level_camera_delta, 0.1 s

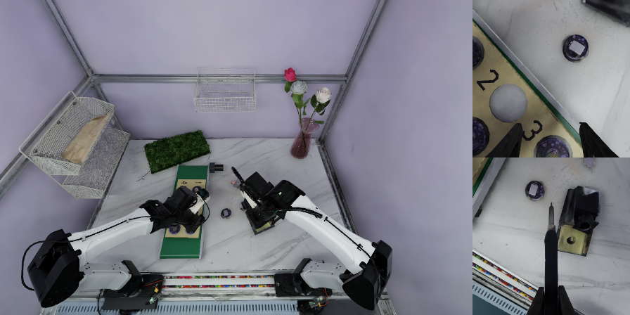R 76 708 310, -15 97 21, 83 0 56, 13. L -153 802 353, 33 87 36, 73 0 -68, 57. Camera 897, 0 77 63, 100 0 0

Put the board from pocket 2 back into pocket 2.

R519481488501515499487 L531499517497503503501
